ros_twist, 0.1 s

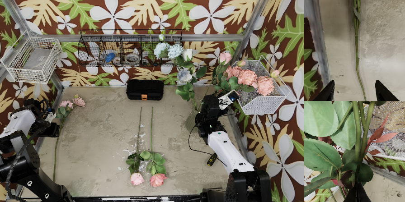R 403 -390 294, 76 -63 -12, -61 -64 -47, 3. L 323 461 93, 11 9 -99, 0 -100 -9, 63. Camera -97 -56 899, 62 -1 -78, -2 -100 0

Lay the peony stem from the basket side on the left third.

right_twist: {linear: {x: -0.009, y: -0.019, z: 0.049}, angular: {x: 0.00, y: 0.00, z: 0.00}}
right_gripper: {position: 0.000}
left_twist: {linear: {x: -0.010, y: -0.063, z: 0.020}, angular: {x: -0.18, y: -0.09, z: -0.17}}
left_gripper: {position: 0.064}
